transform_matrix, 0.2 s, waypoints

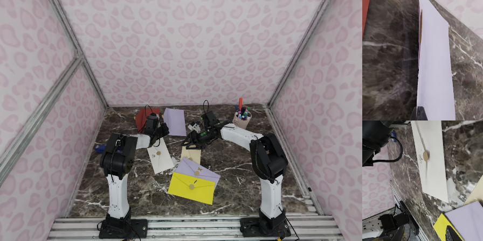R 353 30 112, -12 83 -55, 5 -55 -84, 41. L 516 140 42, 69 -41 -60, 4 -80 60, 1. Camera -114 55 890, 63 0 -77, -1 -100 0
right matrix: 0.992 0.050 -0.117 0.353 0.125 -0.547 0.828 0.030 -0.023 -0.836 -0.549 0.112; gripper: 0.041
left matrix: 0.721 0.044 0.691 0.516 0.440 -0.800 -0.409 0.140 0.535 0.599 -0.596 0.042; gripper: 0.001

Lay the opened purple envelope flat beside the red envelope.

right matrix: 0.992 0.058 -0.115 0.353 0.128 -0.550 0.825 0.029 -0.016 -0.833 -0.553 0.113
left matrix: 0.726 -0.006 0.687 0.516 0.456 -0.744 -0.489 0.131 0.514 0.669 -0.537 0.022; gripper: 0.018
